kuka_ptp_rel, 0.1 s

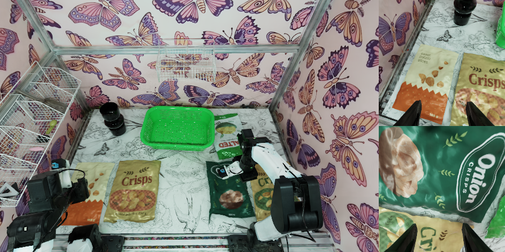R joints 5 87 59 -60 1 -99, 257 -283 92, 2 0 -100, 97 25 2, 60. L joints 9 28 48 -65 -5 -4, 162 345 230, 69 19 -70, 26 -97 0, 55. Camera -112 -54 895, 63 0 -78, -1 -100 0

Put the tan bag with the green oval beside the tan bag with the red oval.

R: PTP_REL {A1 -6.25, A2 0.45, A3 0.67, A4 -0.31, A5 -0.12, A6 1.68}
R: GRIP(61.2)
L: GRIP(54.5)
